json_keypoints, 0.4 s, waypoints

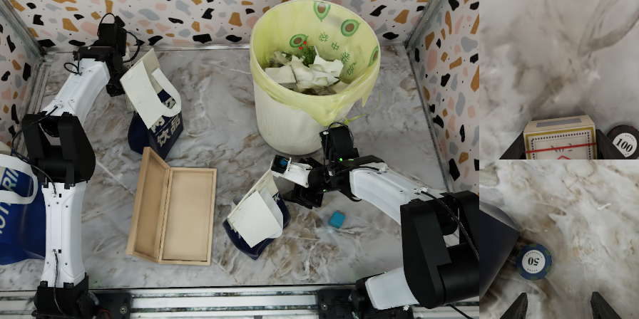R 274 -163 33, 17 54 -82, 95 -30 0, 58. L 596 263 22, 39 0 -92, 16 -98 7, 57. Camera -21 -40 843, 42 0 -91, -2 -100 -1
{"right": {"points": [254.1, -228.0, 132.1, 236.9, -151.0, 33.6, 311.3, -174.2, 33.3]}, "left": {"points": [549.5, 263.0, 132.2, 602.4, 225.0, 24.3, 589.7, 300.6, 18.8]}}

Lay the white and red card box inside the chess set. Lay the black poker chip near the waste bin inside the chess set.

{"right": {"points": [255.8, -234.3, 124.5, 238.1, -150.6, 33.7, 304.4, -165.2, 32.7]}, "left": {"points": [546.5, 270.5, 151.4, 598.8, 239.3, 43.1, 588.5, 302.6, 38.9]}}
